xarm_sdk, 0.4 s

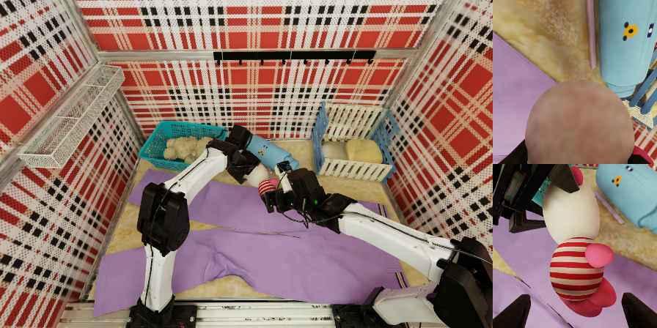R 337 -46 168, 61 43 -66, 42 -89 -19, 89. L 454 36 143, 33 -40 -86, 56 -65 52, 61. Camera -50 55 797, 64 0 -77, -1 -100 0
right.set_servo_cartesian([336.8, -46.1, 168.3, -164.0, -46.5, 13.4])
right.set_gripper_position(848)
left.set_servo_cartesian([454.3, 35.9, 142.8, 148.9, 0.3, 40.3])
left.set_gripper_position(578)

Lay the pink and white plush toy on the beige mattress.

right.set_servo_cartesian([359.5, -30.5, 147.0, -159.3, -48.2, 10.2])
right.set_gripper_position(850)
left.set_gripper_position(185)
